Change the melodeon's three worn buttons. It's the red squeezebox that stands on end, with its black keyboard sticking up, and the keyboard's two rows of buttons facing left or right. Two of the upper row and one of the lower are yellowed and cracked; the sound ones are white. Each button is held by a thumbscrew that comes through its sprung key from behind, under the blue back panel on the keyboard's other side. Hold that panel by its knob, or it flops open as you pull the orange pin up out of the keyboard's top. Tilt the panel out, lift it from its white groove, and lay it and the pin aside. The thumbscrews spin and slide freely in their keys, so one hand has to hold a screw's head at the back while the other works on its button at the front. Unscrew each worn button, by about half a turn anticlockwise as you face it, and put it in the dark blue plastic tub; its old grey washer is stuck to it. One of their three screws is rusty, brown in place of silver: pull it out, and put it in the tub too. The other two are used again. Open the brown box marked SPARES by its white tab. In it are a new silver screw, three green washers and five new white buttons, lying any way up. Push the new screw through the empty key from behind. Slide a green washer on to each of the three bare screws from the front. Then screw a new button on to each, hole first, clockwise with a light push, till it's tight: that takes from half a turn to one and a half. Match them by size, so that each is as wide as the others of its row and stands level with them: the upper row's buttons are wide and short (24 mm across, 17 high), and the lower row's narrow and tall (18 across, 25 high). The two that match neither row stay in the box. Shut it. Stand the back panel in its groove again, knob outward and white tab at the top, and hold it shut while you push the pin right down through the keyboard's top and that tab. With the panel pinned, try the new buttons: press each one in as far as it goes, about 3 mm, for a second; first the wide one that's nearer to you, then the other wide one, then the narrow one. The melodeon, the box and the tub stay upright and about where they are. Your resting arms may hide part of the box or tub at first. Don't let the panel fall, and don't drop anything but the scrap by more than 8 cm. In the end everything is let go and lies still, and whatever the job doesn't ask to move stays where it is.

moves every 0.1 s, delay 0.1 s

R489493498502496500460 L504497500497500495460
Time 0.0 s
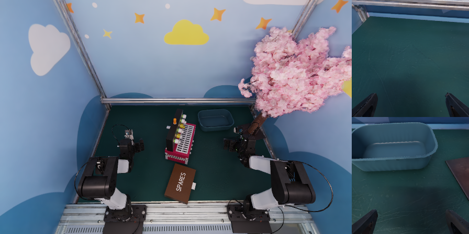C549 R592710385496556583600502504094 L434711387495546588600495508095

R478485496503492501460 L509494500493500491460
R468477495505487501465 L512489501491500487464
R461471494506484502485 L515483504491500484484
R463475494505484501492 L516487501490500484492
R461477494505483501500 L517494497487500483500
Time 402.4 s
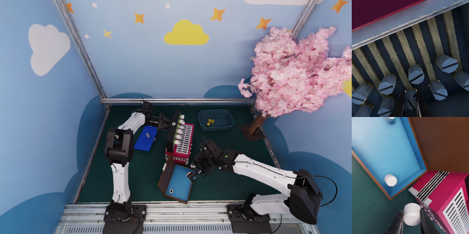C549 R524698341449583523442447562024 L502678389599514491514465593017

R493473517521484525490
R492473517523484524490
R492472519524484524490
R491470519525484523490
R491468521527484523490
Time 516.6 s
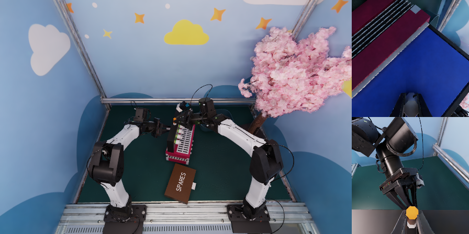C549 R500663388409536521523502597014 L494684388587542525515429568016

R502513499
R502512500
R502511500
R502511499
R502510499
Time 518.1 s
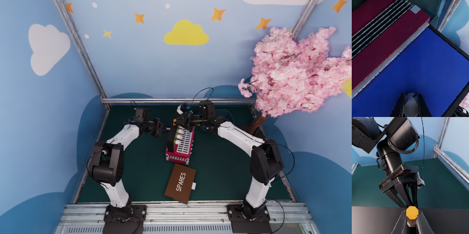C549 R500665388408533520522500598014 L494684388587542525515429568016

R502508499497501498528
R502508499497501498528
R502506499498501498521
R499497500
R499498500
R499497500
R504494499
R509490498
R518481496
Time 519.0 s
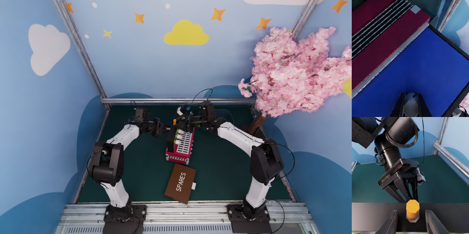C549 R501668387409536521523502597040 L494684388587542525515429568016

R525474493
R526474494502501502500
R521475493505500505500
R514480489509500508500
R511483488512501511500
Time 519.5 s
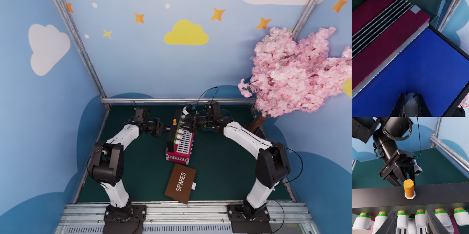C549 R510669385412541523528506596040 L494684388587542525515429568016

R510481485515502515461
R510474485519503519461
R508469484520503521483
R506466484521502523500
R503466487519499523500
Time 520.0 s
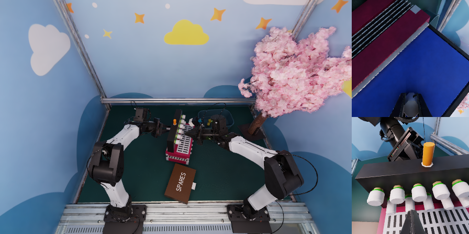C549 R515678374410532528532506595000 L494684388587542525515429568016

R501468488518497522500
R499469491516495521500
R499473491515494520500
R500479494513493518500
R500486496511492516500
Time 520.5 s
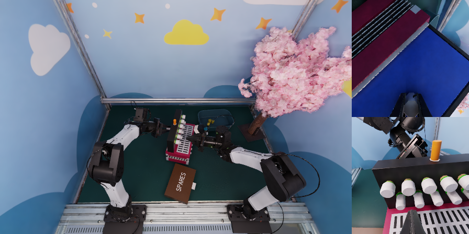C549 R516681370406516529530506595000 L494684388587542525515429568016

R498485498510492514500
R496482498510493513500
R492477498511494511500
R490476499511495509500
R489476499510496507500
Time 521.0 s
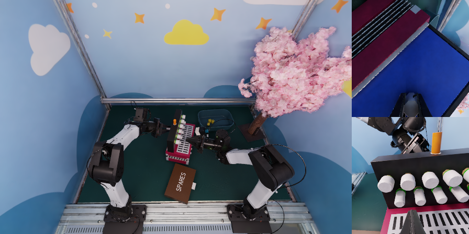C549 R516684371404508526527509596000 L494684388587542525515429568016

R489475499510496506500
R488474501510497506500
R488474503510498506500
R487475504510498506500
R490476504509498506500
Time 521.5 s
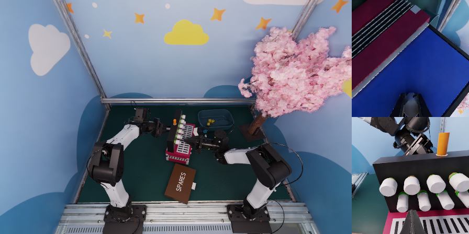C549 R512684370403508524525509597000 L494684388587542525515429568016

R493475504509498506500
R495475504509499506500
R496475504509499506500
R496475503509499506500
R496475503510498506500
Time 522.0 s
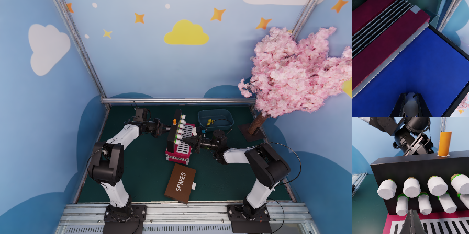C549 R511684371403507524525508597000 L494684388587542525515429568016

R496478502509498505500
R497484500507498504500
R499491498504499503500
R499496498
hold
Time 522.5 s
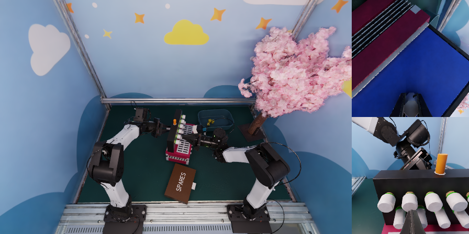C549 R510678372403500524524502597000 L494684388587542525515429568016

R500502499
R501502499
R501502499
R501502499
R501502500
R501502500
R501502500
R501502500
R501502500
R501502500
R501502500
R501502500
R500502499
R500502499
hold
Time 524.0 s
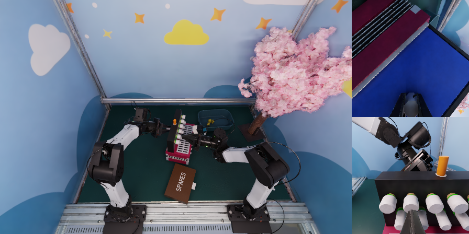C549 R510678372403500524524502597000 L494684388587542525515429568016

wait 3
R500500500
R500501500
R499503500
R499504500501499500500
R498504500
R496504500
R495502501
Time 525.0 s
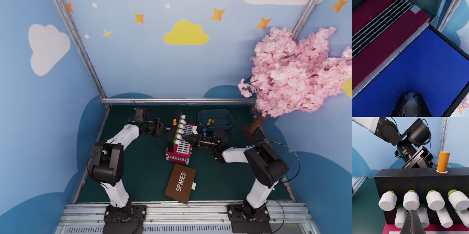C549 R510680372403502523523503597000 L494684388587542525515429568016

R494499501
R493497501503500501500
R492495502503500501500
R492494503504500501500
R492493505504500502500
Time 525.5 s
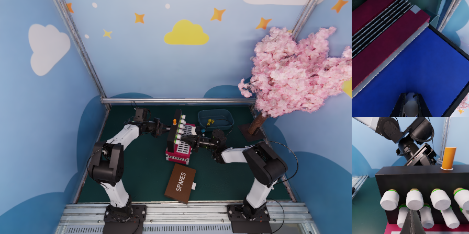C549 R509681370402502522522504598000 L494684388587542525515429568016

R494493507504501502500
R495492507504501502500
R496491506504501502500
R496491506504501502500
R496491506504501502500
R496491506504501502500
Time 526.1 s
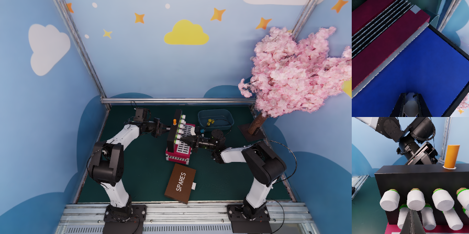C549 R508681371402502521521504598000 L494684388587542525515429568016

R496491505504501502500
R497493503503501501500
R498495502
R498495501
R498495501
R498495501
R499495501
R499495501
R499496501
R499496501
R498496501
R498495501
R499495501
R499496501
R498496501
R502495500
R505495500
R515495497
R525494495
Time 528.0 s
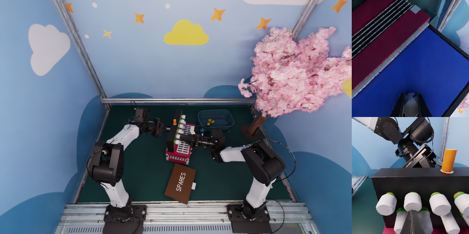C549 R508680372402501522522503598000 L494684388587542525515429568016

R529494497
R531495500
R522500510
R514504518499497499500
R508504526499496499500
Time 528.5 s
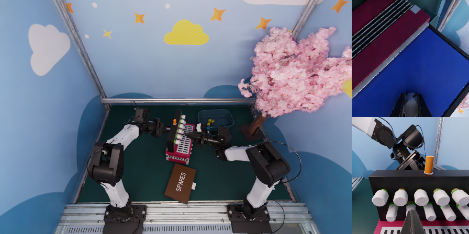C549 R516676377403498525525499597000 L494684388587542525515429568016

R506509528497497498500
R507512519495497498500
R505513513494497497500
R503514511494497497500
R503514508494498497500
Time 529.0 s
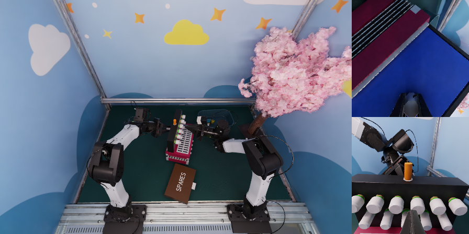C549 R515674387403496523524496597000 L494684388587542525515429568016

R501515505494498497500
R499516501493498497500
R497515501494498498500
R497515501494499498500
R497514500494499498500
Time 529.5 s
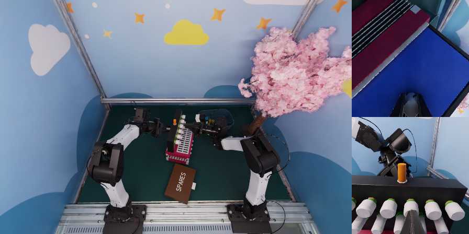C549 R514675389403497523523497597000 L494684388587542525515429568016

R497512500495499498500
R497511500495499498500
R497512501495500498500
R497513501494500497500
R496513501494500497500
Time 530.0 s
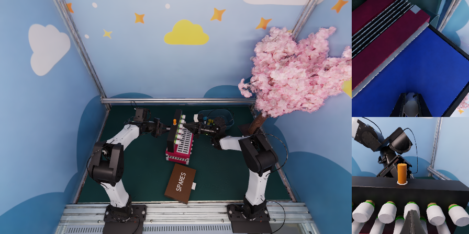C549 R512675390403497523523497597000 L494684388587542525515429568016

R498513500494500497500
R498513500494500497500
R498513500494500498500
R498513500494500498500
R498513500494500497500
R498513500495500497500
R498513500494500497500
R498513500494500498500
R498513500494500498500
R498513500494500497500
R498513500495500497500
R498513500494500497500
R498513500494500498500
R498513500494500498500
R498513500494500497500
R498513500495500497500
R498513500494500497500
R498513500494500498500
R498513500494500498500
R501513500494500497500
R504513499495500497500
R514513496494500497500
R524513494494500498500
R529517494494499498500
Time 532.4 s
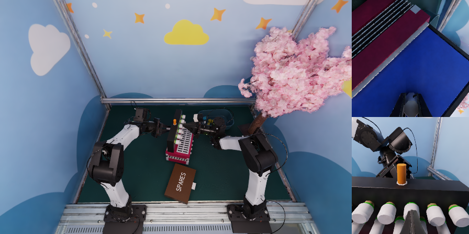C549 R513676390403497523523498597000 L494684388587542525515429568016

R530518493495499498500
R521521497497498499500
R513526500498497499500
R508529500497497499500
R504529502495497498500
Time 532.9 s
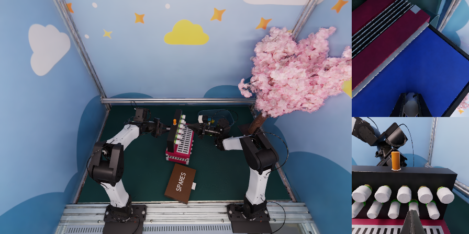C549 R519683391403498524524499597000 L494684388587542525515429568016

R501520502497498499500
R498511502
R496509501
R496509500497498499500
R496509499497499499500
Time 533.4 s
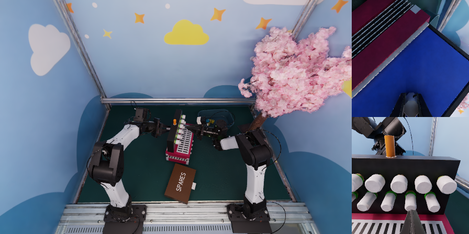C549 R517685393403498523524498597000 L494684388587542525515429568016

R497510499496499498500
R498511499496500498500
R498510500495500498500
R497512500495500498500
R497511500495499498500
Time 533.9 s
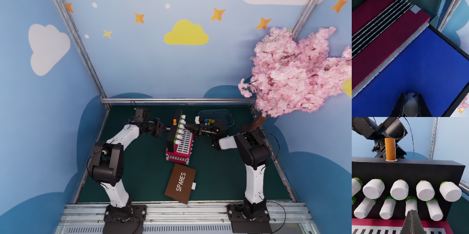C549 R515684394403497523523497597000 L494684388587542525515429568016

R497511500495499498500
R498511500495499498500
R498511500495499498500
R498511500495499498500
R498511500495500498500
R498511500494500498500
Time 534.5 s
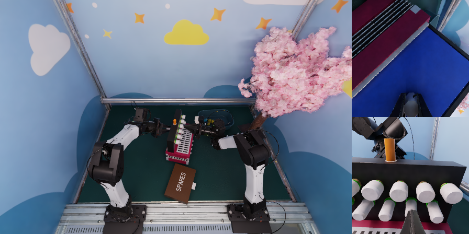C549 R515684394403497523523497597000 L494684388587542525515429568016

R498511500494500498500
R498511500495500498500
R498511500495500498500
R498511500495500498500 L500500500500500500529
R498511500495500498500 L500500500500500500529
R498511500495500498500 L500500500500500500523
R498511500495500498500
R498511500494500498500
R498511500494500498500
R498511500495500498500
R498511500495500498500
R498511500495500498500
R498511500495500498500
R498511500495500498500
R498511500495500498500
R501510499495500498500
R505510498495500498500
R515509496494500498500
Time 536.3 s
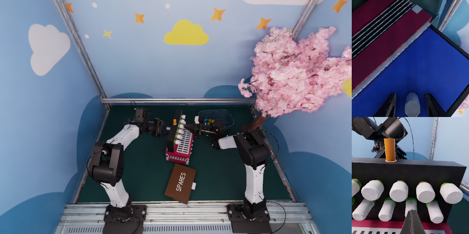C549 R515684394403497523523497597000 L494684388587542525515429569043

R526508493494500498500
R537504489494499498540 L499499500
R545498485495499498540 L497499500
R543490483497498499540 L489494497
R538489481497497499521 L481490494
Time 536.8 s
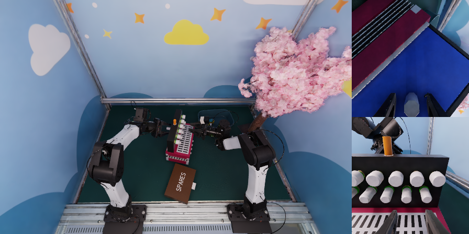C549 R526683394404498526526498596047 L494684388587542525515428568043

R525496482496496499514 L474486492499500500517
R514504484495495499500 L473482492500500500517
R507508486494496499500 L478479491501501500509
R505508488494497499500 L484481491
R505508489494497499500 L487484491
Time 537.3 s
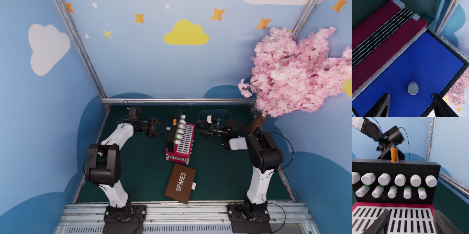C549 R531680392403497524524496597060 L485681387587543525515428568060

R506508489494497499500 L489487492
R505505491495498499500 L489487493
R504502495496499499500 L490486493
R502499498 L490485494
L490485494
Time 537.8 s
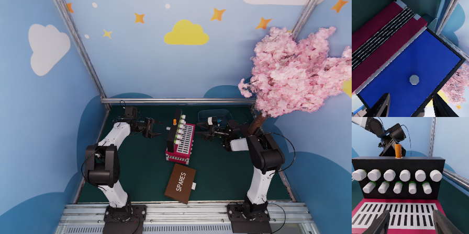C549 R532682389402499522522501598060 L481680385587543524516429569060

L492486495
L494488495
L497489496
L498489497
L497489498
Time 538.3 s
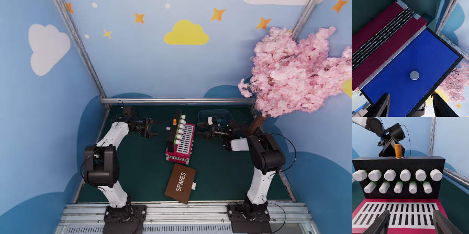C549 R532682389402500522522502598060 L480679384587543524516429569060

L497489498
L498490498
L499494498
L500498499
hold
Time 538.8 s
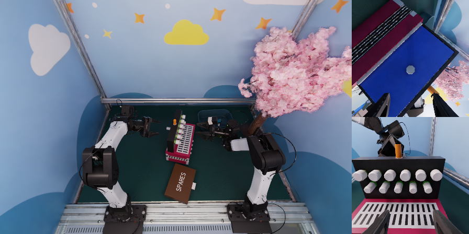C549 R532682389402500522522502598060 L479676384587542525516428568060

hold
hold
hold
hold
hold
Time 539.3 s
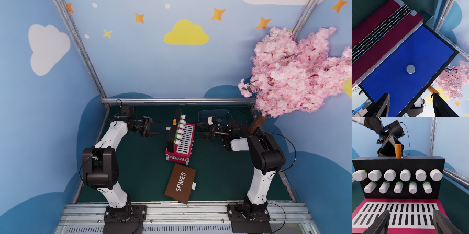C549 R532682389402500522522502598060 L479676384587542524516428568060

hold
hold
hold
hold
hold
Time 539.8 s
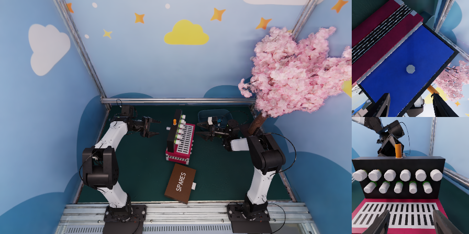C549 R532682389402500522522502598060 L479676384587542524516428568060

hold
hold
hold
hold
hold
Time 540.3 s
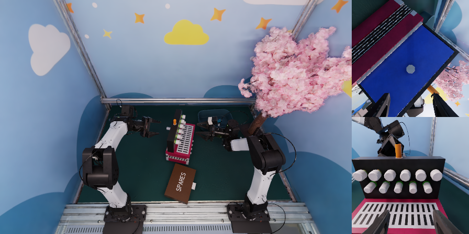C549 R532682389402500522522502598060 L479676384587542524516428568060

hold
hold
hold
hold
hold
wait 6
done
